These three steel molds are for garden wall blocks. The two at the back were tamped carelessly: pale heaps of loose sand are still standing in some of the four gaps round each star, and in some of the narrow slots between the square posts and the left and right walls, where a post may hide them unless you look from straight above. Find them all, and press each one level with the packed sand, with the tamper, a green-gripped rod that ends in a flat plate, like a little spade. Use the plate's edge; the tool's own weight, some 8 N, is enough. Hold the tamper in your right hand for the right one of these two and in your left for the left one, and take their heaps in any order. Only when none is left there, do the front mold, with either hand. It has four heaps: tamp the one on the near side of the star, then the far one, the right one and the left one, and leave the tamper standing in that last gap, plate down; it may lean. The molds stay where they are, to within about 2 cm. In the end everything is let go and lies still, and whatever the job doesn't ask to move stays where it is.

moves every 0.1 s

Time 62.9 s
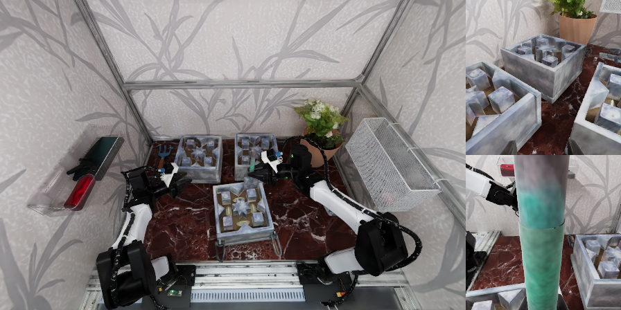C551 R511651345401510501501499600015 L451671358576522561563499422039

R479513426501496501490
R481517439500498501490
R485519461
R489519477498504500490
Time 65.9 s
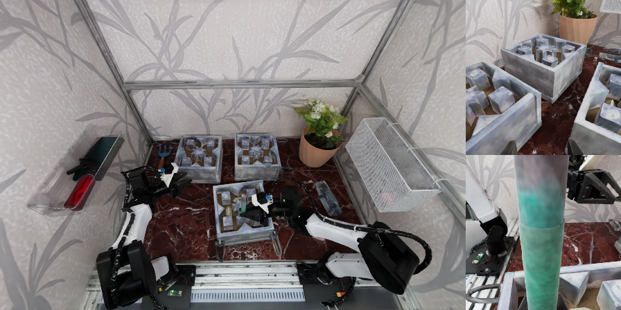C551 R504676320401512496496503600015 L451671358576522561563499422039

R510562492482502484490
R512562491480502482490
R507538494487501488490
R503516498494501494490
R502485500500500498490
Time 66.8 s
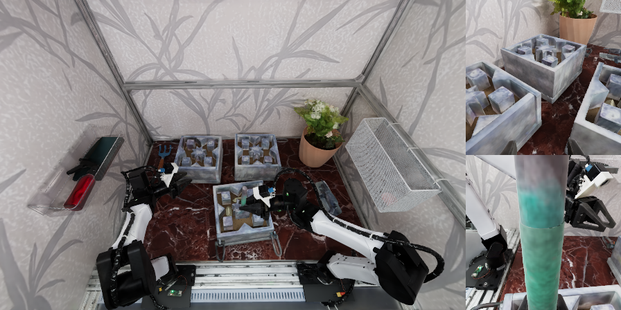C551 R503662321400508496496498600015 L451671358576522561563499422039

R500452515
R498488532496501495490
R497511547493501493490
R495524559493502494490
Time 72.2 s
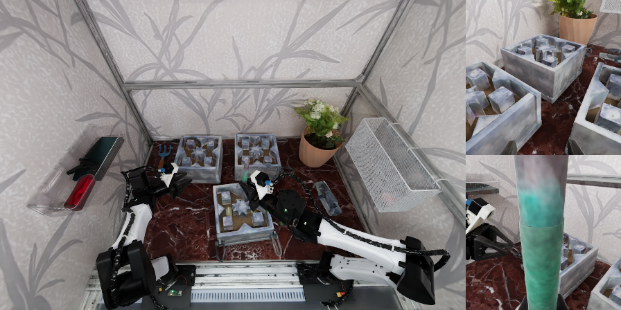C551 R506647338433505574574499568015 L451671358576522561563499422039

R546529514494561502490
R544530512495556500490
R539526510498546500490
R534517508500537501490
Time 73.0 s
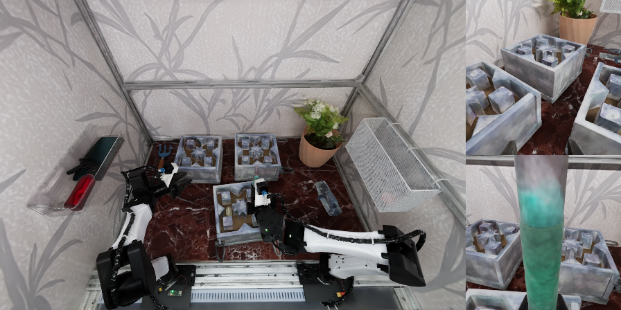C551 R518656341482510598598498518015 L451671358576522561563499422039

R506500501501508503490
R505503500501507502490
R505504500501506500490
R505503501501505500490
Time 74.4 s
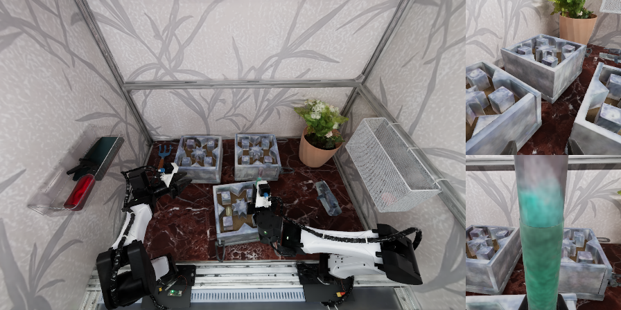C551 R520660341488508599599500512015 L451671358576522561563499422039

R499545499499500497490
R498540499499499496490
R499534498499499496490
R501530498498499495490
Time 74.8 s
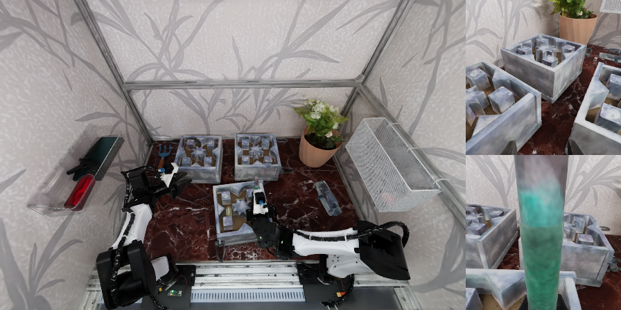C551 R520673340489510599599494511015 L451671358576522561563499422039

R502532497497498492490
R503542497495497487490
R504552496493496482490
R505553496492496480490
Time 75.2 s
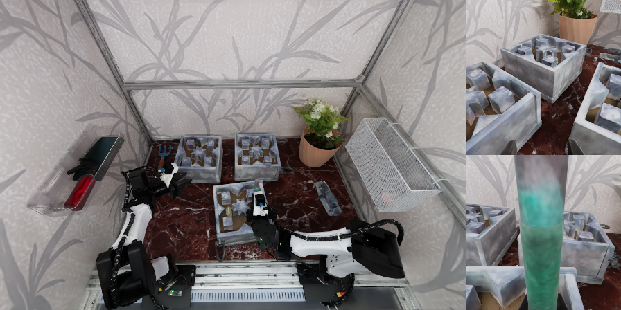C551 R520676340490509599599495511015 L451671358576522561563499422039

R506552495491496478490
R504530497494497486490
R500513498497497494490
R499484499499498499490
R498456500500499505490
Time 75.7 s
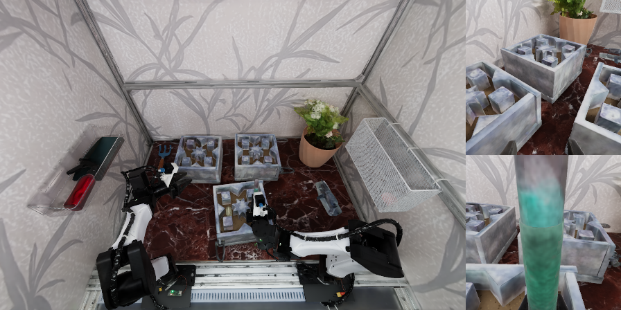C551 R520676340490510599599493511015 L451671358576522561563499422039

R499434500500499505490
R499418500501499507490
R492431498501498504490
R485456497
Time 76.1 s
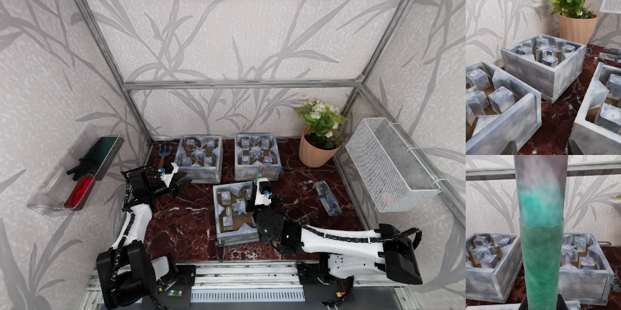C551 R518651341489505599599506511015 L451671358576522561563499422039

R466489494497496493490
R450508493497495491490
R439519492497494492490
R437521492498494495490
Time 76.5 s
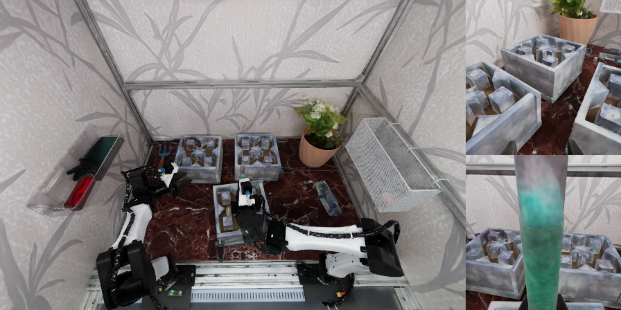C551 R503654339485508598599498516015 L451671358576522561563499422039

R452515493499496499490
R464508495500497503490
R482497498500499506490
R492489500501500507490
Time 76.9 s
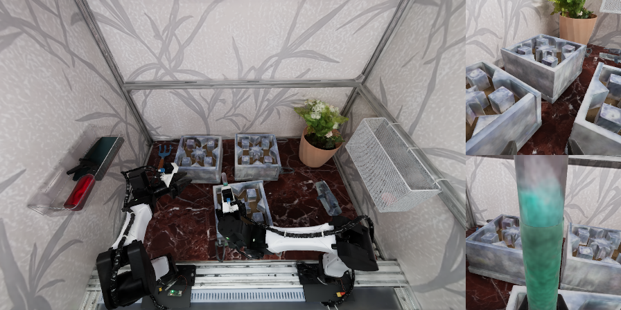C551 R492661337481510598598493519015 L451671358576522561563499422039

R497485500501500507490
R497485500501500506490
R498487500500500505490
R498488500500500504490
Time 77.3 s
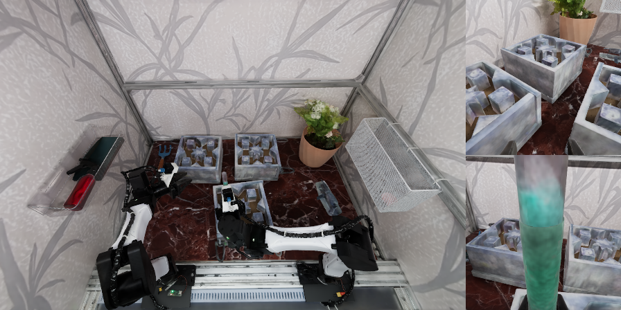C551 R491659337481509598598497519015 L451671358576522561563499422039

R499490500500500503490
R500494500
hold
hold
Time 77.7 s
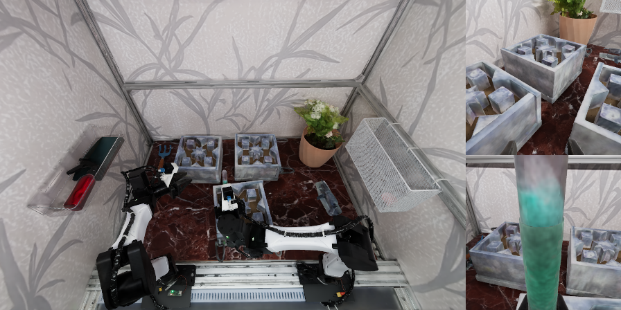C551 R491658337481508598598499519015 L451671358576522561563499422039

hold
hold
R501498500
R501498500
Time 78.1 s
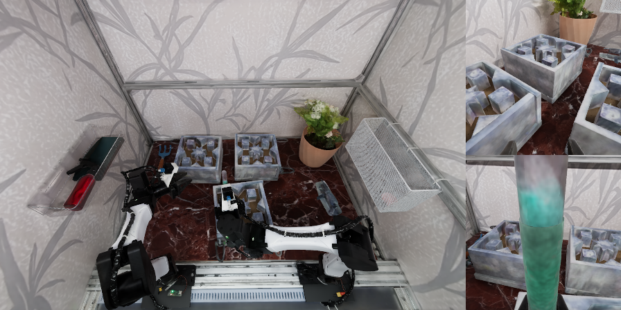C551 R491658337481509598598498519015 L451671358576522561563499422039

R501497500
R501505499
R502513499
R502520499
R502527499
R502535499
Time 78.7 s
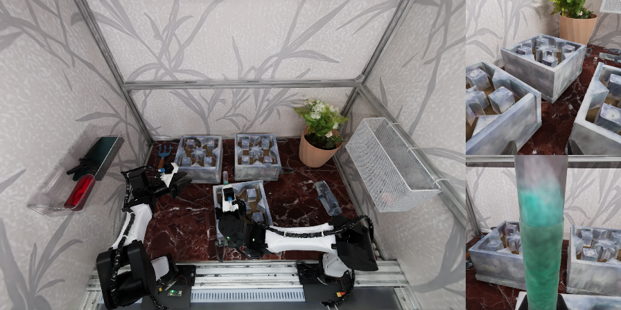C551 R491660337481508598598500519015 L451671358576522561563499422039

R500540499
R499549499499500495490
R499557499498500491490
R501561498497499487490
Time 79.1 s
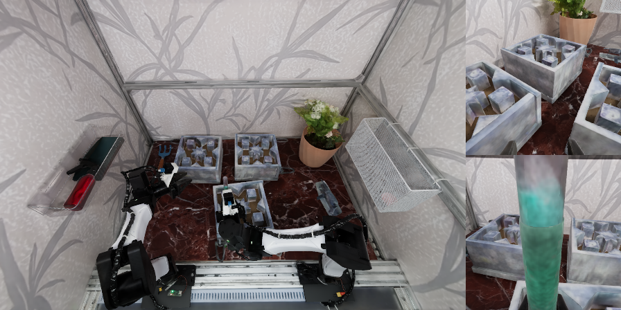C551 R491669337481509598598497519015 L451671358576522561563499422039

R503561498497498484490
R505559497497498484490
R506560497496497483490
R507564496495497480490
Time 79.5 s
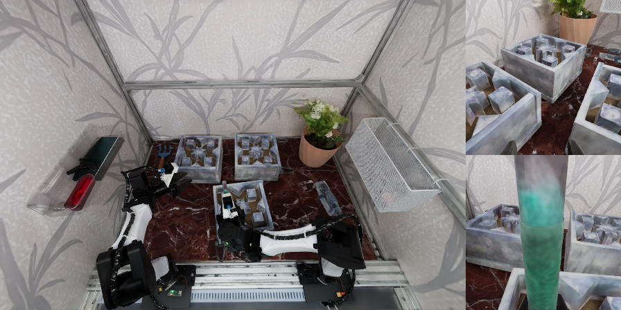C551 R492674337482510598598494519015 L451671358576522561563499422039

R507567496495497477490
R503552496496497480490
R499537496499498485490
R495530496500498484490
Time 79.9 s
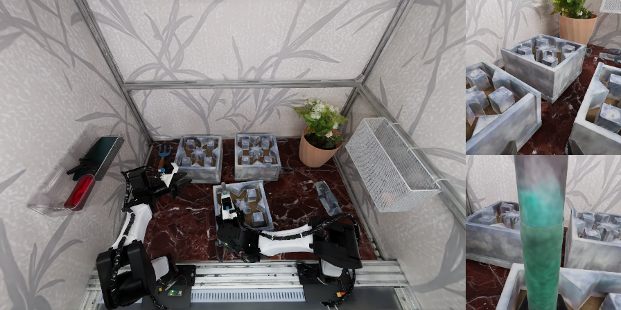C551 R491676337482511598598493519015 L451671358576522561563499422039

R490526495502498483490
R489522495502499484490
R490518496502499487490
R494518497501499490490
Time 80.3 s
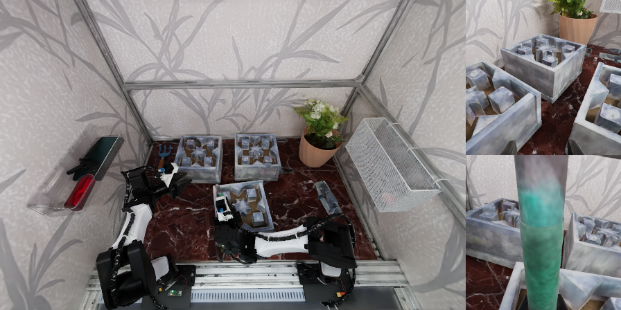C551 R488677336482510598597483519015 L451671358576522561563499422039

R496518498500499492490
R497518498500500494490
R498518498500500494490
R498518498500500494490
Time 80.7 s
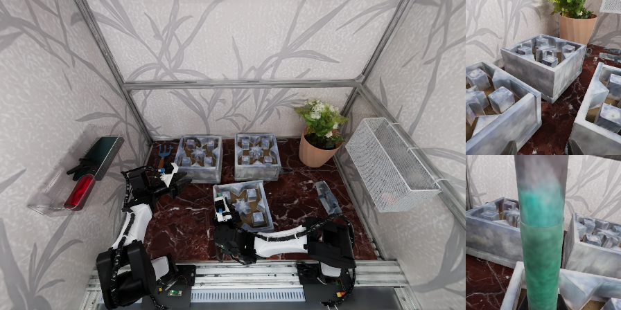C551 R488677336482509598596482519015 L451671358576522561563499422039

R498518498500500494490
R499518499499500495490
R499517499499499495490
R499516499498498495490
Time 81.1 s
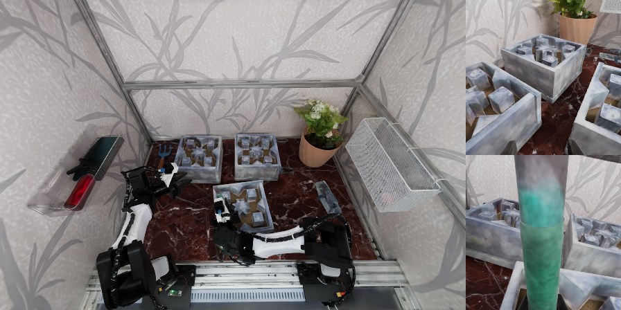C551 R488677335484508598597481517015 L451671358576522561563499422039

R499516500498498495490
R499516500498498495490
R499515500498498495490
R500515500498498495490
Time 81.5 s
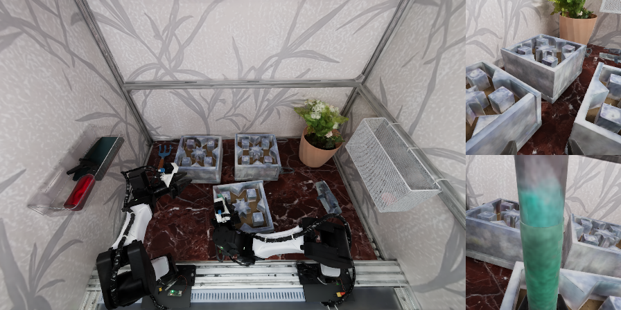C551 R488677335484508598597482517015 L451671358576522561563499422039

R499500501500499502490
R498485501501500510490
R498485501501500509540
R498486501501500509540
R499487501501500507532
R502490501501501503500
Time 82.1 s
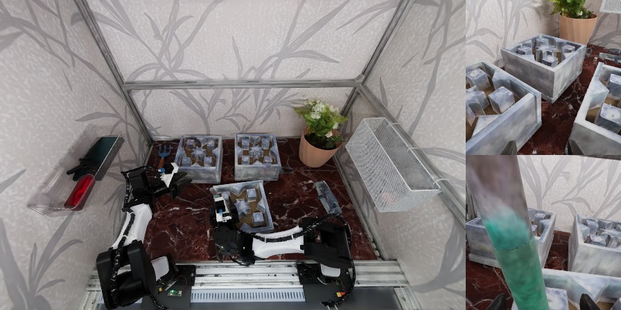C551 R486676335481507598598490519055 L451671358576522561563499422039

R503491501
R504492502
R504492501
R504493501
R505494491
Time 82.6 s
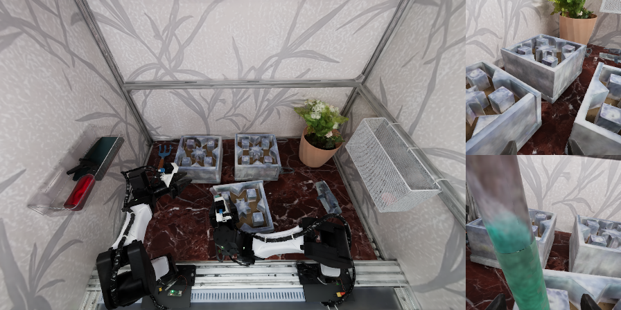C551 R486675335481507598598490519056 L451671358576522561563499422039

R507496482500502499500
R510493466499498500505
R512491454497495500505
R516486452494491502506
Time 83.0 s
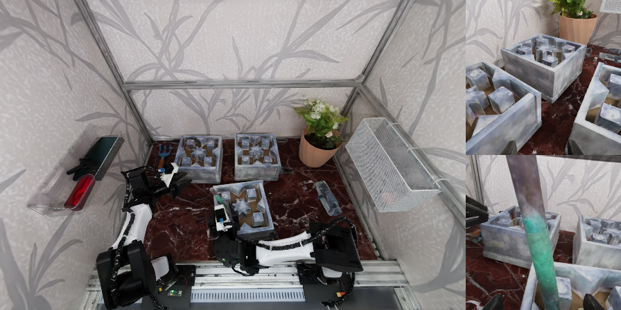C551 R486673327478507597597491523060 L451671358576522561563499422039

R517485456492488502500
R516490470492489500500
R513497479493490498500
R508508489495493495500
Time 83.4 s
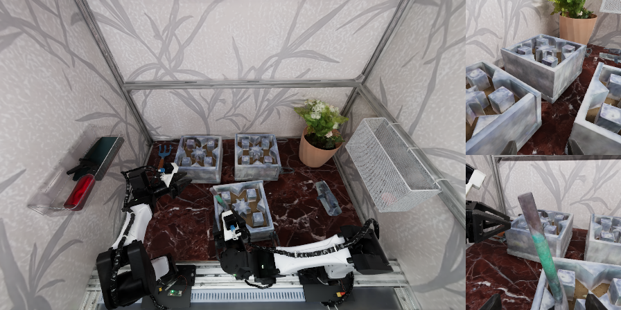C551 R489662315465511593594502535063 L451671358576522561563499422039

R504514493497495494500
R503515496498497494500
R503513496499498495500
R504511497499498496500
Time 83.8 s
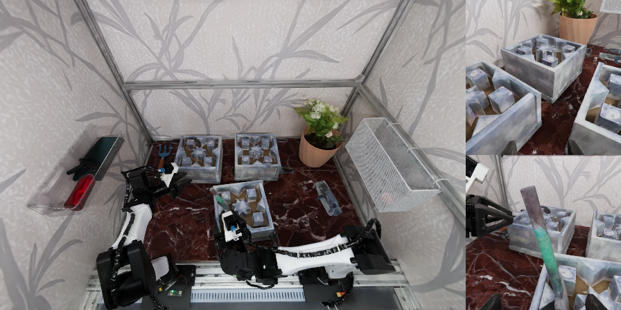C551 R490664314464513592593500537063 L451671358576522561563499422039

R504510497499498496500
R503508498499498497500
R502504498
hold
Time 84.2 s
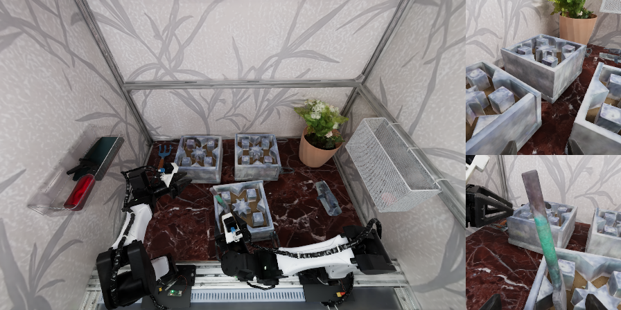C551 R490666313463515591592498538063 L451671358576522561563499422039

hold
hold
hold
hold
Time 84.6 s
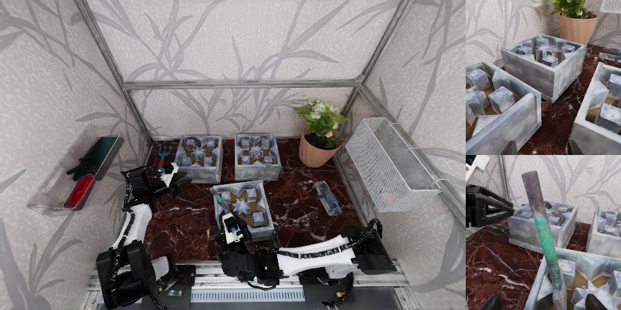C551 R490666313462515591592498538063 L451671358576522561563499422039

hold
hold
hold
hold
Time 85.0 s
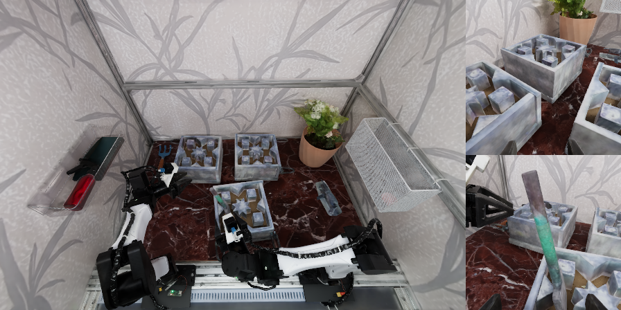C551 R490666313462515591592498538063 L451671358576522561563499422039

hold
hold
hold
hold
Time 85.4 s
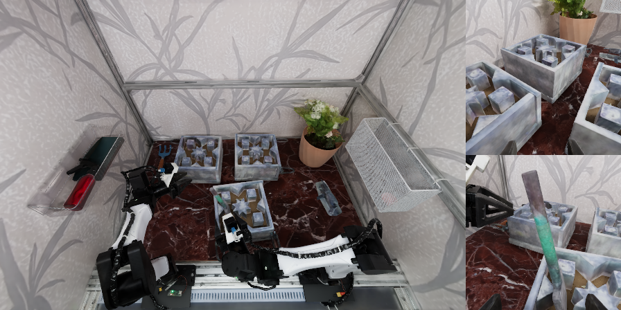C551 R490666313462515591592498538063 L451671358576522561563499422039

hold
hold
hold
hold
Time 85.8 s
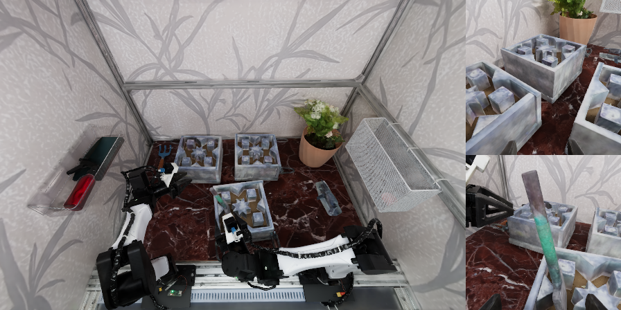C551 R490666313462515591592498538063 L451671358576522561563499422039

done
